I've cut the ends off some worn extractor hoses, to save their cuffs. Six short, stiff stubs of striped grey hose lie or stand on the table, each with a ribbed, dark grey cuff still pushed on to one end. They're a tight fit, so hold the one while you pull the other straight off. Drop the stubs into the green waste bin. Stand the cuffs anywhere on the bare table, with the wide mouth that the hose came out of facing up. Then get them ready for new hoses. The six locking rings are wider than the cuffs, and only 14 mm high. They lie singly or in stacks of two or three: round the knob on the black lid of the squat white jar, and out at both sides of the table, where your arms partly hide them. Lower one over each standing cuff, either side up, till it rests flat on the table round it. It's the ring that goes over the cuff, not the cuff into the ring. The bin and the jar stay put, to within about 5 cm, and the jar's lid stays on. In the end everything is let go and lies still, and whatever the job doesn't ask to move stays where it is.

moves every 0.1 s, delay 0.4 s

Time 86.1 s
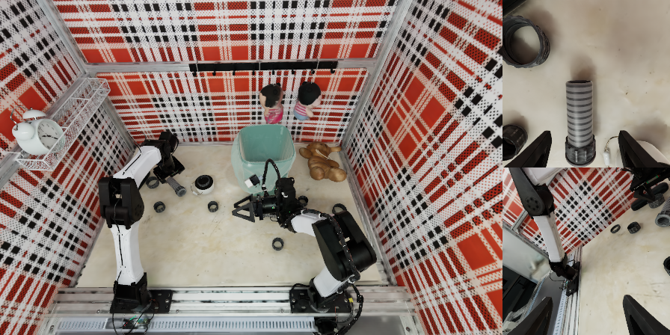C551 R480681348401508491499568574072 L404710403486598517572498570063

L500508492496499501500
L501505492496499501500
L501504492496499501500
L500503491496499501500
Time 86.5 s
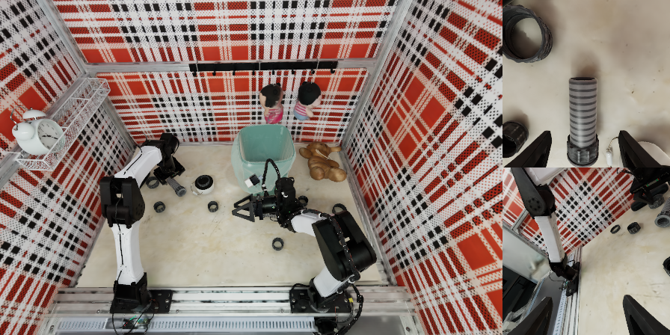C551 R480681348401508492499568574072 L404711402487598515571499570063

L500503491496499501500
L500503492496499501500
L499503492496499501500
L499502494497500501500
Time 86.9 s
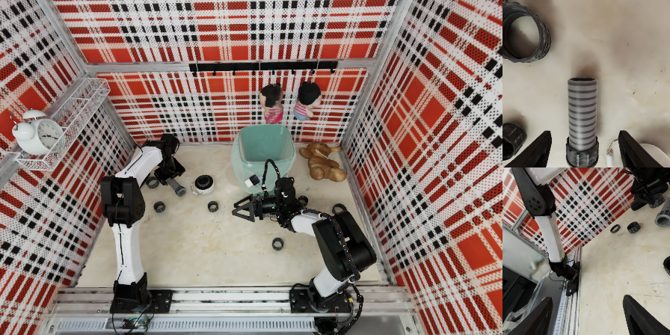C551 R480681348401508491499568573072 L404712402487598515571499570063

L499502496
hold
hold
hold
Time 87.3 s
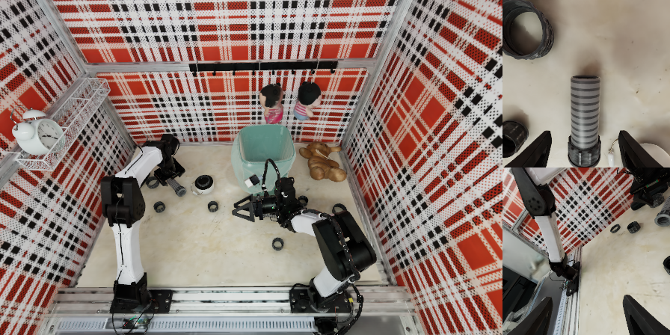C551 R480681348401508491499568573072 L404712401487598513570500571063

hold
hold
hold
hold
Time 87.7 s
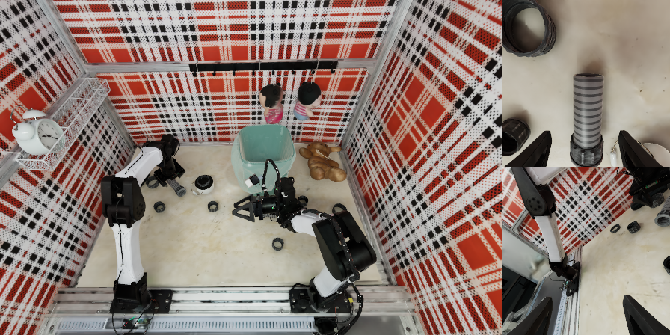C551 R480681348401508491499568573072 L404712400486598512570501571063

hold
hold
hold
hold
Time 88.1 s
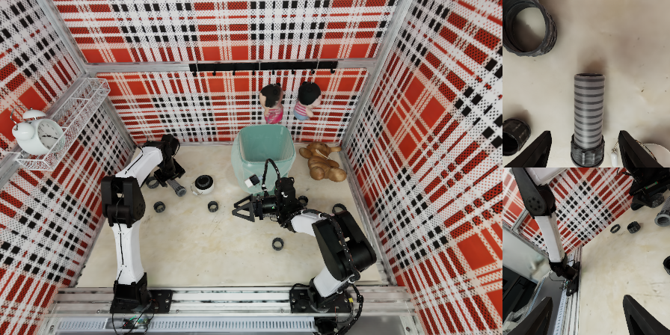C551 R480681348401508491499568573072 L404713400486598512570502571063

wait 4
L499508504
L498516507500501501500
L497525508
L495531509
L495526509
L495519510
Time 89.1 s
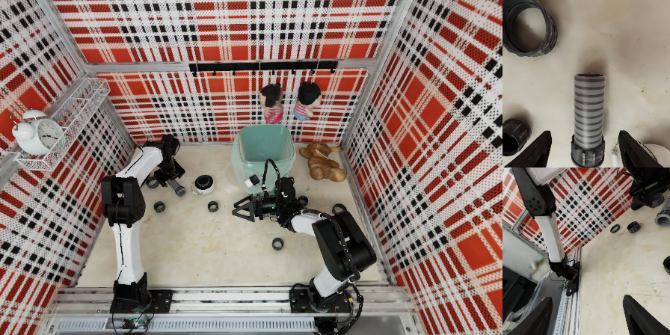C551 R480681348401508491499568573072 L404713400486598512570502571063

L497511510504500500500
L497507509503500500500
L497504507
L497502506
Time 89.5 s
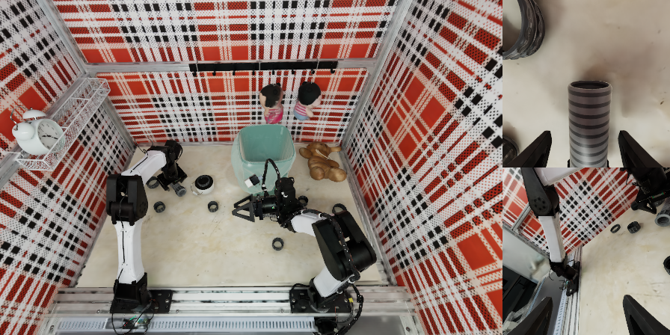C551 R480681348401508491499568573072 L404722401485598509571504570063

L497501505502500500460
L497501505502500500460
L497501505502500500460
L497501504501499499466
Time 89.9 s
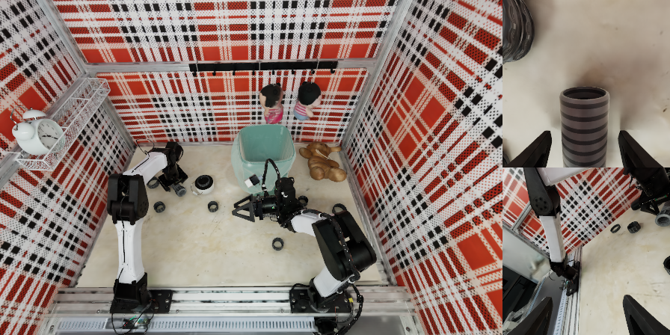C551 R480681348401508491499568573072 L404724401485598510572504570063

L497501503501499499466
L497501502501499500466
L498501502
hold
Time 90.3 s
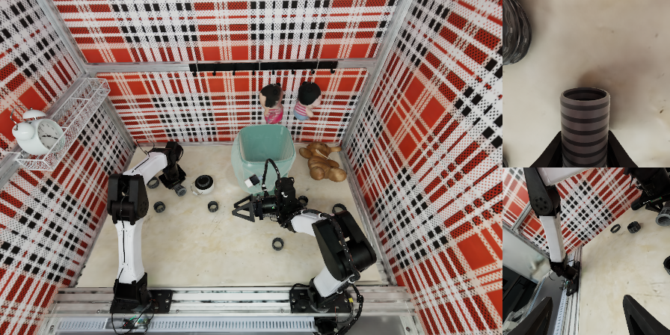C551 R480681348401508491499568573072 L404724402485598511572503569035

L500491500
L500481500
L508467493503502497490
L517453488506505495490
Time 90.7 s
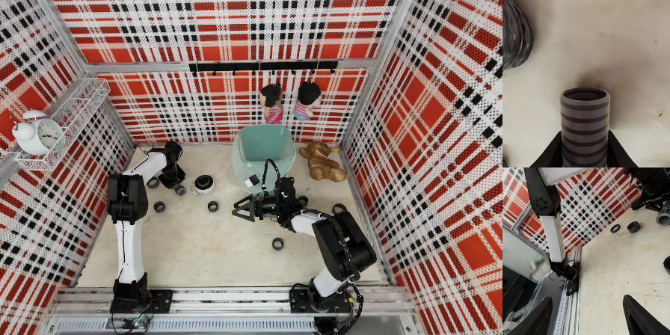C551 R480681348401508491499568573072 L403724403485598512572502570035

L532446475511509492490
L546436469516511489490
L541445479515510491490
L541452489516510490490
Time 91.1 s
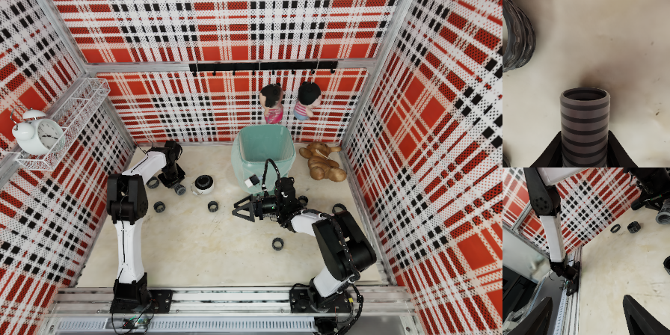C551 R480681348401508491499568573072 L403723402485598512572502570035

L537464491515509490490
L536470481513509490490
L539463479515510489490
L545455483518511488490
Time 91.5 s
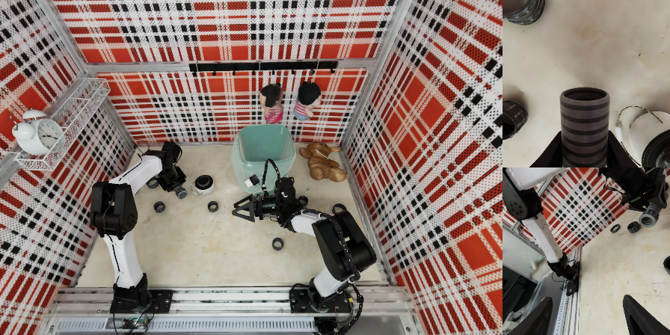C551 R480681348401508491499568573072 L414709393494597523578490562035

L541456487518510488490
L540458487519510487490
L540461484519511487490
L534466487516509488490
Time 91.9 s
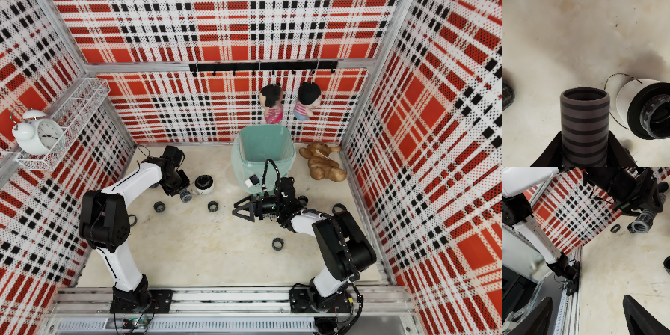C551 R480681348401508491499568573072 L420707385501596528581483556035

L537463488518510487490
L538461488520511486490
L541461484521512484490
L542458484523513483490
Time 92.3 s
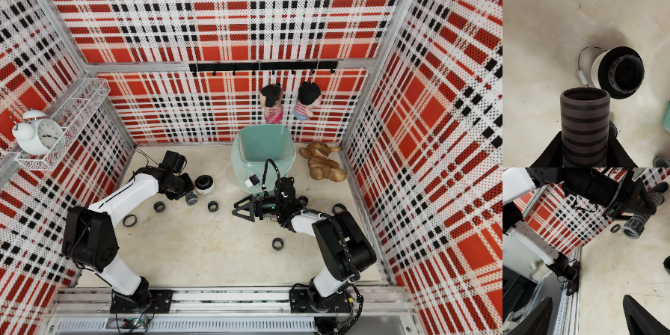C551 R480681348401508491499568573072 L431699378513590541585469543035

L541457487524513482490
L539458488524514482490
L538458490524514482490
L537458490524515482490
